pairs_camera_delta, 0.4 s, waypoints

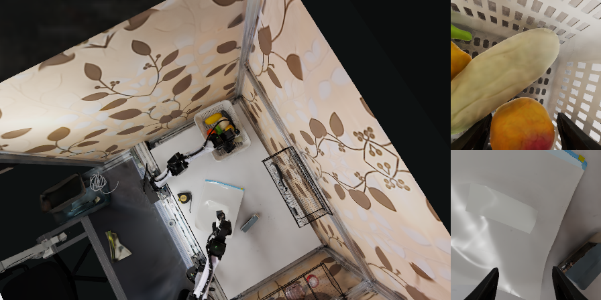R -10 435 1253, 13 -20 97, 98 -11 -15, 61. L 26 -37 1373, 34 10 94, 61 74 -30, 74. Camera 1404, 0 -11 -99

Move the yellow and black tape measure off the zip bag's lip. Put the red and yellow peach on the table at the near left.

R: position x=+108 y=+22 z=-13 rotation rx=+17.4 ry=+1.7 rz=+37.7 grip=-1 | L: position x=-5 y=+5 z=+8 rotation rx=-0.8 ry=-1.0 rz=+0.6 grip=-18
